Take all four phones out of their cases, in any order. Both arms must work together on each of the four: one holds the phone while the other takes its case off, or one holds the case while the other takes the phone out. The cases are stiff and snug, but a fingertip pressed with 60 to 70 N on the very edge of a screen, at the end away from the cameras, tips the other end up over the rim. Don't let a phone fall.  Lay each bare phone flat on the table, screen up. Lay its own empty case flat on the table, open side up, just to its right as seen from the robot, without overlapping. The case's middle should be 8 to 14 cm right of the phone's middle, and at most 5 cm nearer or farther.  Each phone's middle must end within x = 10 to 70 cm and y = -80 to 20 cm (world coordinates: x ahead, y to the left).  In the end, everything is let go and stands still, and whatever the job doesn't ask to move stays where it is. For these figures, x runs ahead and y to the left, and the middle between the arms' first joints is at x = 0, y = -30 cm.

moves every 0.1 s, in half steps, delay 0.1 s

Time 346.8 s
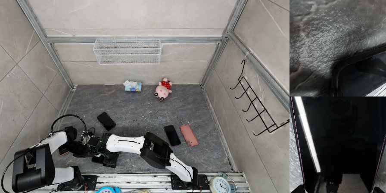C550 R457715310500600500517500599072 L422716314551585491585448489004

R505516501501500495490 L477534493498506517498
R505516501501500495494 L478534494500506516498
R505516501501500495494 L479534492500506516498
R505516501501500495494 L479534492500504516498
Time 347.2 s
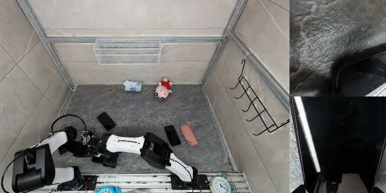C550 R457715310500600500517500599071 L422716314551585491585448489003

R505516501501500495504 L477534493500506516498
R505516501 L477534493498506517498
R505516501 L477534493498506517498
R505516501 L486508492498502508514
R505516501500500496500 L493486492498500501510
R505516501 L496484489496500500507
R505516501 L493468495498502508500
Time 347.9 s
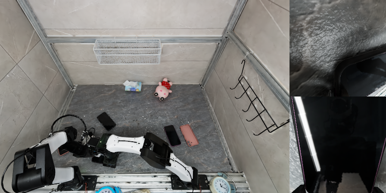C550 R457715310500600500517500599071 L422717314551586491585449489014

R505516501 L488456503501504518500
R505516501 L480450509504504523500
R505516501 L477454509501502525500
R504516500 L478470501496498521500
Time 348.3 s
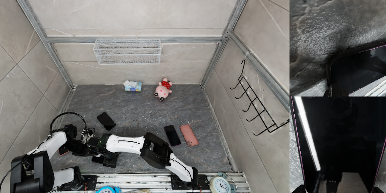C550 R457715310500600500517500599071 L422712315546588492587453486013

R504516500 L481482495476458519500
R504516500 L482488497459416517500
R505516501 L484490500447384520540
R505516501 L485490502439368519540
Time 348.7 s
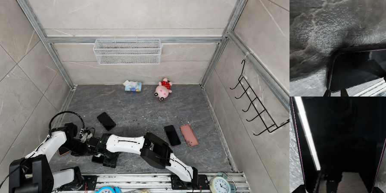C550 R457715310500600500517500599071 L421710314543590491590458509022

R504516500 L486490504436358521540
R504516500 L487488505435354520540
R503516501 L494486506436350514531
R501516502 L500484507437348511511
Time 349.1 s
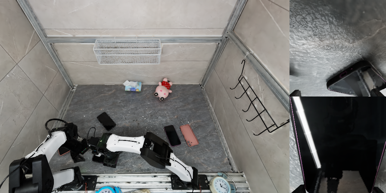C550 R457715310501600498519501598071 L420710314540591490566479572086

R501516502 L503488505455388510500
R501516502 L505494504471430510500
R501516502 L508496502485464506500
R501516502 L508502502494480506500
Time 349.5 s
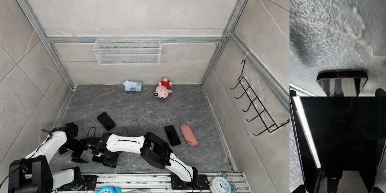C550 R457715310501600498519501598071 L423710314542590491521500598091

R501516502 L507504500498486504500
R501516502 L506506499499490505500
R501516502 L501502502500492504500
R501516502 L497500502500494504500
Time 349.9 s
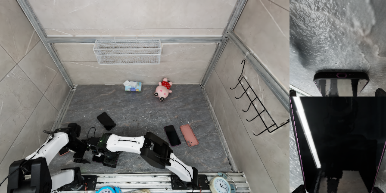C550 R457715310501600498519501598071 L425711314541591491517502598091

R501516502 L495498503
R501516502 L494496501
R501516502 L493496500
R501516502 L495496499
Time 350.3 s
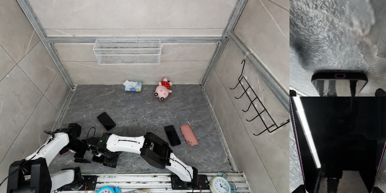C550 R457715310501600498519501598071 L425711315541591492516501599091

R501516502 L495498499
R501516502 L495498499
R501516502 L494500497
R501516502 L496498498
